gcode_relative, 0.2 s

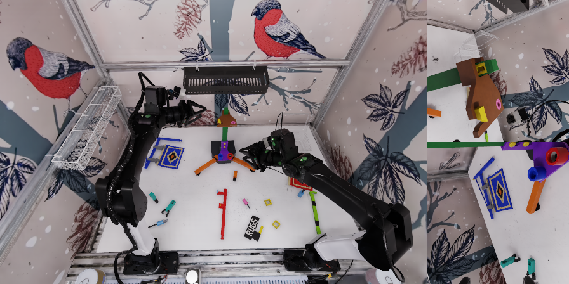R 333 -61 254, 52 68 -52, -33 -40 -85, 34. L 448 108 379, 41 -87 -28, -26 -41 87, 47. Camera -126 65 876, 65 -1 -76, -2 -100 -1

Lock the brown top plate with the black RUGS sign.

T1 G91 G1 X-12.3 Y-3.9 Z-12.2 A-3.7 B2.8 C0.2 S34.8
T2 G91 G1 X0.0 Y0.0 Z0.0 A0.0 B0.0 C0.0 S47.6
